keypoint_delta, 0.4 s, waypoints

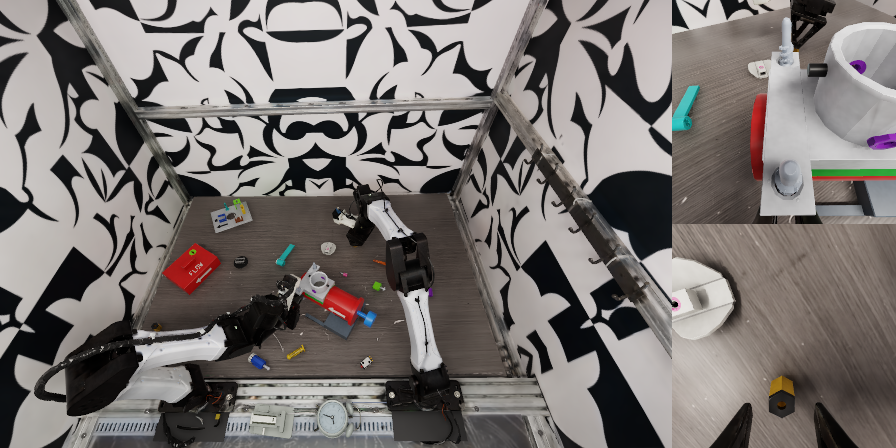R 55 880 629, -22 97 14, 52 -1 85, 42. L -128 821 377, 45 51 73, 86 -1 -52, 10. Camera 921, -2 78 62, 100 2 0

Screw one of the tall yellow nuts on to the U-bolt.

R497520502498500495503500503 L500500500492500505508500495
